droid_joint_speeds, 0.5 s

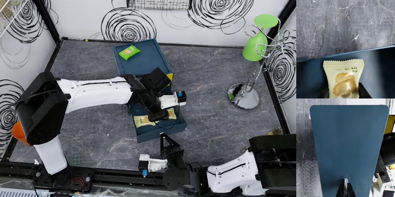R joints 93 87 12 48 69 -66, 142 -45 118, 91 38 -16, 14 8 99, 4. L joints -51 104 71 -32 12 24, 246 -46 97, 11 -47 -88, -97 -23 0, 37. Camera -117 -7 763, 54 4 -84, 7 -100 0

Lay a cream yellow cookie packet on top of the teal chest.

[0.00, 0.00, 0.00, 0.00, 0.00, 0.00, 1.00, -0.05, -0.17, 0.48, -0.72, -0.20, -0.38, 0.61]
